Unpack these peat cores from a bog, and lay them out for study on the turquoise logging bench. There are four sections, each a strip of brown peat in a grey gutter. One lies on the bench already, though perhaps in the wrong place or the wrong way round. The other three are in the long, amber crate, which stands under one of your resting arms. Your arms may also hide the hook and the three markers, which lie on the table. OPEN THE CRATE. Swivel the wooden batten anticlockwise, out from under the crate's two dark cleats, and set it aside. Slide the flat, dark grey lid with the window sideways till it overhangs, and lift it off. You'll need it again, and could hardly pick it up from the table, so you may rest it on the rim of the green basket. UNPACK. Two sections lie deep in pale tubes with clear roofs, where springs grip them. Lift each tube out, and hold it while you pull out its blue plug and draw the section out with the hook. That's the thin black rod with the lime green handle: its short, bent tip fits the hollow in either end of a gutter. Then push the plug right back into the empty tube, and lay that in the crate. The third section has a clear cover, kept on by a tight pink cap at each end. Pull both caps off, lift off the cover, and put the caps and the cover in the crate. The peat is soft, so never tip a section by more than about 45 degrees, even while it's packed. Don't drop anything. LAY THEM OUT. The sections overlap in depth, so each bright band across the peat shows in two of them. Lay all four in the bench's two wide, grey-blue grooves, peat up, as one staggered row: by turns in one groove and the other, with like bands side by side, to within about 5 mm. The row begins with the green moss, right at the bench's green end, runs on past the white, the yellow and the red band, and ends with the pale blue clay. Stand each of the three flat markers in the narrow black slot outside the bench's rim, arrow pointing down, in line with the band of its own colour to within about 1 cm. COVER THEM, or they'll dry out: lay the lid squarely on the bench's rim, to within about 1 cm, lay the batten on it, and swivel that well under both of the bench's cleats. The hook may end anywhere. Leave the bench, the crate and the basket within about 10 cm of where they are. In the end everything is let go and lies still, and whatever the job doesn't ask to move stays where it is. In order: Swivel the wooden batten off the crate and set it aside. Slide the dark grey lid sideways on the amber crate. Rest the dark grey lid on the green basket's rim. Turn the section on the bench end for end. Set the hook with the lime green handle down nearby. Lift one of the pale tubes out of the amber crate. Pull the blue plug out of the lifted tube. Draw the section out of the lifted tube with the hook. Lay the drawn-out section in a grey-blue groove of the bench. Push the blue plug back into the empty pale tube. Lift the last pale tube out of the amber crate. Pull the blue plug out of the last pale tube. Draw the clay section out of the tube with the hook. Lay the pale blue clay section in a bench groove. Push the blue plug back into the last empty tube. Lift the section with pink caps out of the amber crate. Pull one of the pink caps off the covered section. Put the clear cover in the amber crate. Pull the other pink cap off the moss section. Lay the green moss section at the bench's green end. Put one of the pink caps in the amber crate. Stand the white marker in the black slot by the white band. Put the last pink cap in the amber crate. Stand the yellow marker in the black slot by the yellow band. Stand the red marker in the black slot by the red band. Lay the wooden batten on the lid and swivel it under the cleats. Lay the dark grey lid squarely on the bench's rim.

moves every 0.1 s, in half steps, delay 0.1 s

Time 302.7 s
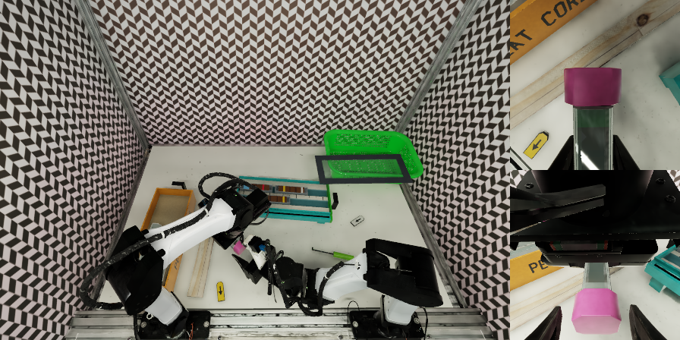C550 R489687330424519562563500578056 L477690341470592524565501576030

R497504505
R499504504
R499502504
R499502504
R499502504
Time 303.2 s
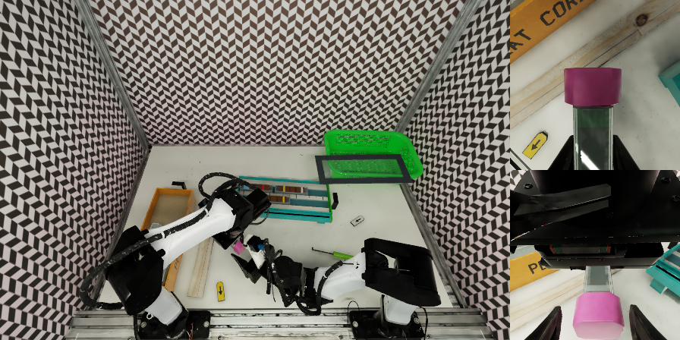C550 R489687331424519562563500578056 L478690341470592524565501576030

R499502504
hold
hold
hold
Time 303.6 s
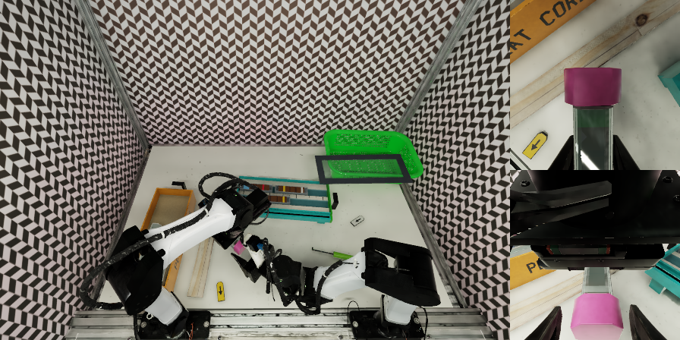C550 R489687331424520562563499578056 L478690341470592524565501576030

hold
hold
R500498500500500500468
R500500500500500500468
R500500500500500500483
